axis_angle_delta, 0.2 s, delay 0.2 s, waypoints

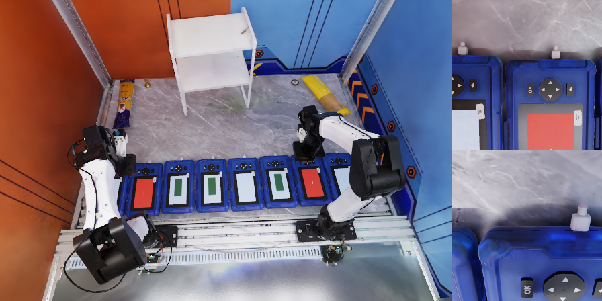R 256 -264 53, -2 1 -100, 1 -100 -1, 0. L 213 367 136, 36 0 -93, 1 -100 0, 0. Camera -179 48 912, 50 -2 -87, -4 -100 0

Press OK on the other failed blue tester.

right position: 0.2 0.0 -1.6; rotation: -0.81 -0.37 -0.45 0.6
left position: 0.1 0.0 0.0; rotation: 0.48 0.42 -0.77 0.7
